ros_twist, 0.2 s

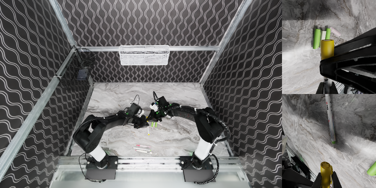R 277 0 86, -3 70 -72, 4 -71 -70, 13. L 233 9 87, 2 -71 -71, 4 -71 71, 9. Camera -135 48 899, 63 1 -77, 0 -100 -1

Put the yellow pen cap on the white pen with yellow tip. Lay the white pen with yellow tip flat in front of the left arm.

right_twist: {linear: {x: -0.040, y: 0.000, z: 0.001}, angular: {x: 0.02, y: 0.01, z: -0.02}}
right_gripper: {position: 0.000}
left_twist: {linear: {x: 0.043, y: 0.001, z: 0.002}, angular: {x: 0.04, y: -0.03, z: 0.05}}
left_gripper: {position: 0.000}
